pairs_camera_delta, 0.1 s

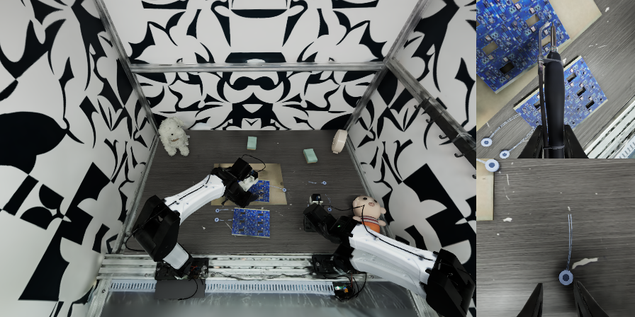R 315 265 879, 1 9 100, 100 1 -1, 33. L 30 182 840, 36 51 78, 73 37 -57, 18. Camera 900, 0 -60 -80

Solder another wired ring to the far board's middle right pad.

R: position x=+9 y=-7 z=+2 rotation rx=+3.7 ry=+3.7 rz=+4.3 grip=+1 | L: grip=-18
